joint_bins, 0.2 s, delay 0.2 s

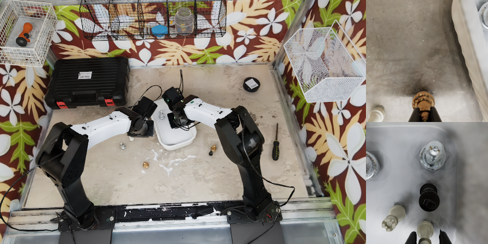R joints 36 120 86 -38 7 19, 384 -44 34, 31 9 -95, 28 -96 0, 24. L joints -34 107 69 -36 -11 -31, 341 109 41, 32 0 -95, -5 -100 -2, 12. Camera -111 -48 899, 50 -1 -87, -4 -100 -1

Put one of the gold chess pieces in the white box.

126 122 142 110 127 126 66 125 127 151 104 127 125 0
